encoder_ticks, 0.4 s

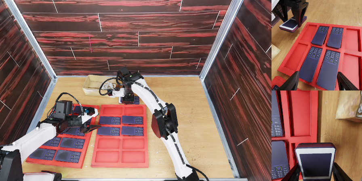R joints 32 137 137 -72 -4 -59, 444 -15 123, 22 21 -95, 97 0 23, 53. L joints -9 77 41 -14 46 50, 294 135 135, 32 -78 -53, -95 -30 -13, 65. Camera -109 -79 879, 63 1 -77, 0 -100 -1
2416,3608,3606,1225,2008,1377,53,1950,2923,2520,1885,2575,2615,65

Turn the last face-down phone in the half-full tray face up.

2408,3688,3637,1132,1985,1395,14,1932,2946,2581,1734,2534,2859,64
